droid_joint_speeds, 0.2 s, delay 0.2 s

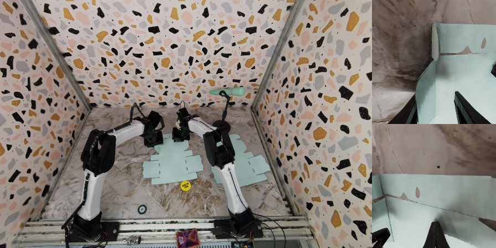R joints 25 139 111 -44 -21 25, 464 -29 15, 13 45 -89, 9 -89 -44, 0. L joints -27 129 100 -47 4 -37, 425 72 28, 18 -18 -97, 14 -97 21, 43. Camera -142 -67 858, 66 -3 -75, -2 -100 1

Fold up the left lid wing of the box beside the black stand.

[0.00, 0.00, 0.00, 0.00, 0.00, 0.00, 1.00, -0.12, 0.22, 0.40, -0.33, -0.23, -0.07, 0.57]
